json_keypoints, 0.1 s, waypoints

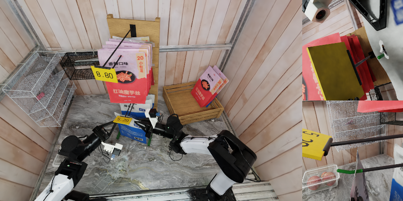R 309 35 246, 39 92 7, 92 -39 -11, 3. L 275 134 300, 68 -73 8, 38 25 -89, 2. Camera -94 -9 858, 66 -4 -75, -8 -100 -1
{"right": {"points": [261.7, -74.6, 237.7, 298.3, 39.9, 247.6, 319.6, 30.9, 245.1]}, "left": {"points": [192.7, 221.0, 290.2, 278.7, 136.6, 290.2, 270.4, 131.0, 310.0]}}

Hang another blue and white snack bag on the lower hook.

{"right": {"points": [298.6, -80.3, 238.3, 336.1, 33.8, 247.5, 355.5, 25.6, 245.1]}, "left": {"points": [205.1, 227.7, 284.6, 281.9, 134.8, 283.2, 273.6, 130.2, 303.0]}}
